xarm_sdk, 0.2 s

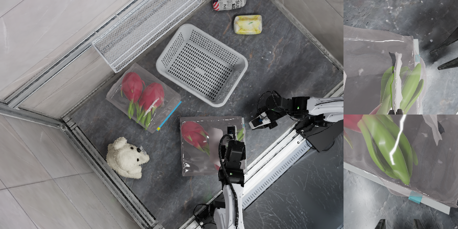R 168 -66 34, 13 70 -70, 97 -25 -7, 28. L 177 59 94, 26 -56 -78, -64 -71 30, 2. Camera 305 304 1351, 11 -9 -99, -65 -76 0
right.set_servo_cartesian([167.9, -65.8, 34.3, -174.1, -45.1, 71.3])
right.set_gripper_position(253)
left.set_servo_cartesian([177.2, 59.5, 93.5, 159.1, -33.0, -30.1])
left.set_gripper_position(19)

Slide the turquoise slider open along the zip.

right.set_servo_cartesian([154.2, -59.6, 59.0, -175.0, -48.2, 84.8])
left.set_servo_cartesian([178.1, 68.4, 108.4, 156.4, -32.5, -28.6])
left.set_gripper_position(0)
